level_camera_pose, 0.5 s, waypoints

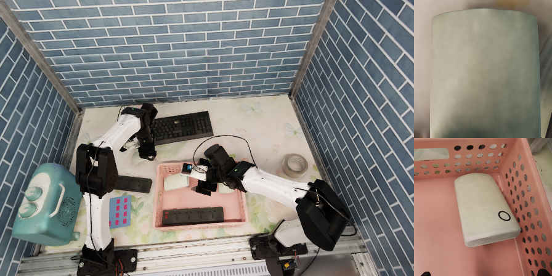R -52 795 359, -66 72 21, 12 -18 98, 77. L -257 846 508, 0 100 -1, -19 1 98, 65. Camera 904, -1 82 57, 100 1 0
R487699340434572521512482598077 L436712377500600499481501598065

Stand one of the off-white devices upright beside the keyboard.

R478706344451586515503484599078 L436716377500600499481501598089
